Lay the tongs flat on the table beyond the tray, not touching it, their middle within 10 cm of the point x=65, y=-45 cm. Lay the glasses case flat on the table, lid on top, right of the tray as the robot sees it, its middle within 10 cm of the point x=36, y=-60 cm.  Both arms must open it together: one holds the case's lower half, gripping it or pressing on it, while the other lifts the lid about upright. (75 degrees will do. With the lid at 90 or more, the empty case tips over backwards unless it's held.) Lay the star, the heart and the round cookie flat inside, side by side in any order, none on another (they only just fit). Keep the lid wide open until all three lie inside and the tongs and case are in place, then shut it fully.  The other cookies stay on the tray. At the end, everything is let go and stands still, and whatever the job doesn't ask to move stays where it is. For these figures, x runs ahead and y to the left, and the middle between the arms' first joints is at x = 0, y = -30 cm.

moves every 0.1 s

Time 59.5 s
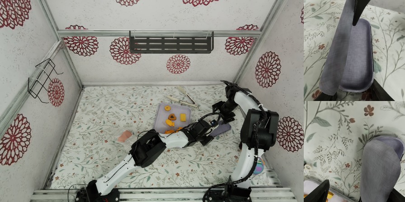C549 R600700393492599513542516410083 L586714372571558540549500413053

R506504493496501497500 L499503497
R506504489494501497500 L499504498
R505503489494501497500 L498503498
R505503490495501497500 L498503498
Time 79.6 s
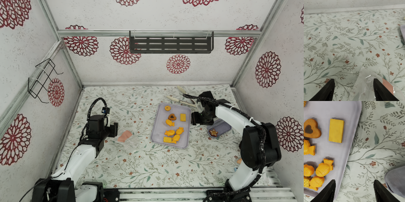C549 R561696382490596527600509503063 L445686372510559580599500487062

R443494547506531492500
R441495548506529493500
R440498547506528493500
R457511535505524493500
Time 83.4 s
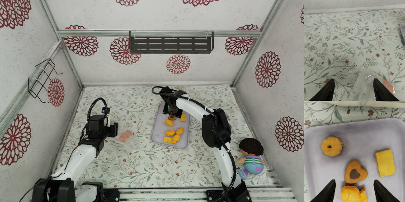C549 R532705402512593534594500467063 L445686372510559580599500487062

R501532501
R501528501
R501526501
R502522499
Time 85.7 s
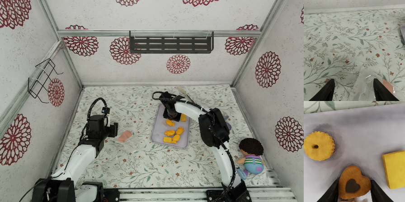C549 R533714402512593533594499467050 L445686372510559580599500487062

R500500500500500500495
R500500500500500500506
hold
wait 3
R500479501501499500500
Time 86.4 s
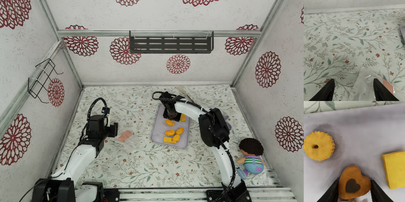C549 R533714402512593533594499467050 L445686372510559580599500487062

R499458502
R505433500503493498500
R511417497504488497500
R541439481501485494500
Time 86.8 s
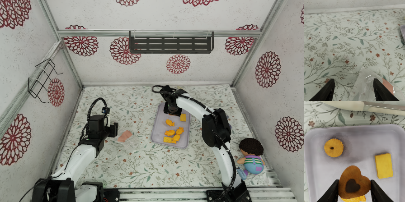C549 R533700403511593535596498474050 L445686372510559580599500487062

R565457471500485492500
R582479465499485492500
R582491470500483493500
R575491476503481494500
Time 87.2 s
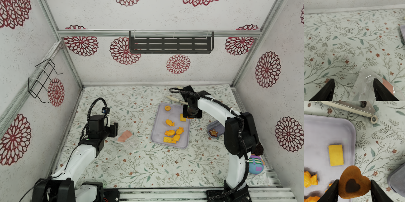C549 R558695392516594531598489483050 L445686372510559580599500487062

R569486479505479495500
R567479481507478496500
R568477482507477496500
R568479482507473495500
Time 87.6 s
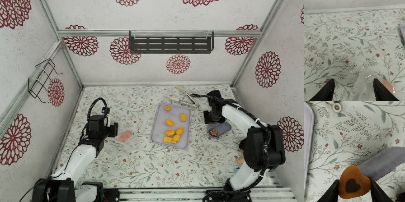C549 R588693382516593533599483499050 L445686372510559580599500487062

R566482481506469494500
R566488482506470493500
R566491483507474492500
R546508486505478494500
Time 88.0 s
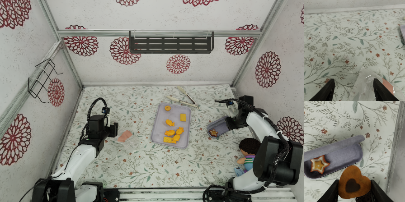C549 R612691375515592537597478514050 L445686372510559580599500487062

R527523489503480495500
R505519497503484497500
R496507504505488499500
R495497509506492500500
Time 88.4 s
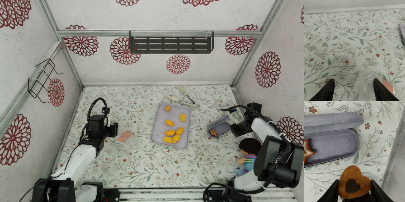C549 R619698370514592538593475528050 L445686372510559580599500487062

R496496507506495501500
R496498504504497501500
R496498503504498501500
R496498502503499501500
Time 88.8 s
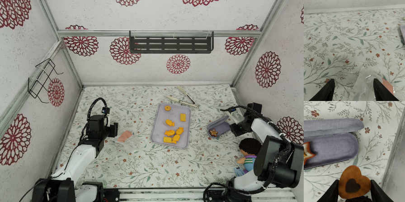C549 R619698372512591540592474530050 L445686372510559580599500487062

R497497501
R498495501
R499495501
R499496500
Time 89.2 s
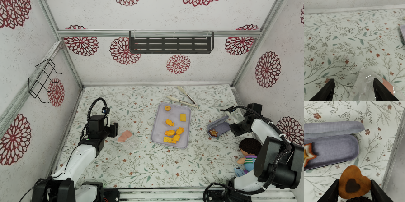C549 R619697372512590542592474530050 L445686372510559580599500487062

hold
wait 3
R496507510
R492514521501501500500
R489521529500500500500
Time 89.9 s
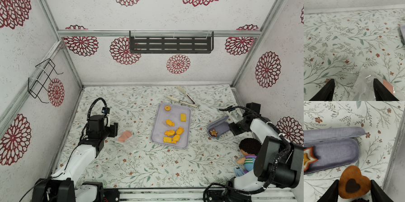C549 R617699374511590543592474530050 L445686372510559580599500487062

R488526532
R493523528
R496518525502501498500
R500513520503502498500
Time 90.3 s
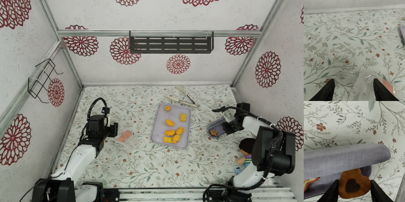C549 R613707380510591541592476532050 L445686372510559580599500487062

R502513516503502498500
R502515510501501498500
R501518506
R499517502
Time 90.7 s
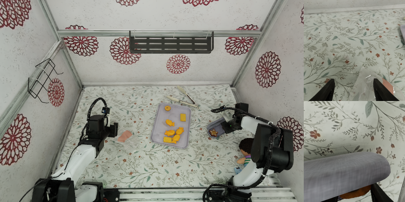C549 R613709383511589544592474531050 L445686372510559580599500487062

R499514501
R499510501
R500509501
R500510500497501500500
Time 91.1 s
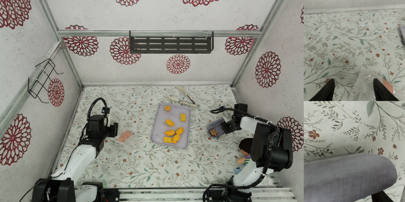C549 R613710383511589544591474531050 L445686372510559580599500487062

R500508499497501500500
R500505499
hold
hold
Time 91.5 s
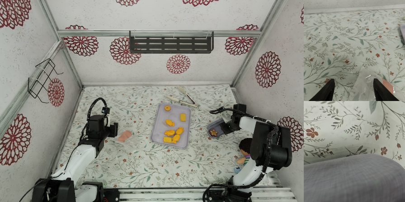C549 R613712383511590542592474531050 L445686372510559580599500487062

hold
R500501500499500500514
R500501500499500500506
hold
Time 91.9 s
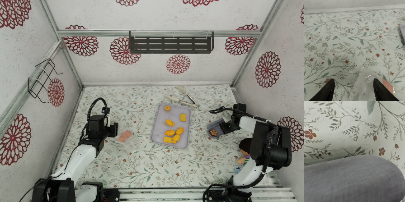C549 R613711383512590543591473530058 L445686372510559580599500487062

R499503498
R499502498
R500502498
R500502498
R502484496499499500500
R504467494500498499500
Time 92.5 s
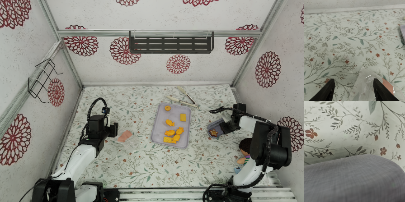C549 R613711383512591540592474531056 L445686372510559580599500487062

R508442487502501501500
R511418485506504502500
R490422497508508505495
R464441508507510507495
